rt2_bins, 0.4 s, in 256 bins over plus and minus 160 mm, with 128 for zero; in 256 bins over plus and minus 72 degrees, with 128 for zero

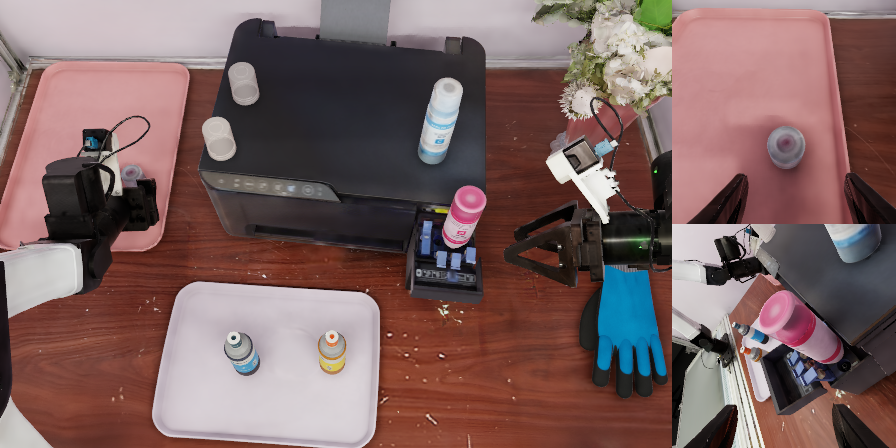R 286 -219 214, 17 89 -43, 62 -43 -65, 66. L 461 317 57, 80 2 -60, 3 -100 0, 68. Camera -4 1 830, 46 -1 -89, -1 -100 0

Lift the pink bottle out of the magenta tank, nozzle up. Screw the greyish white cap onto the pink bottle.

0 128 128 128 128 196 97 80 128 128 128 128 128 128 76
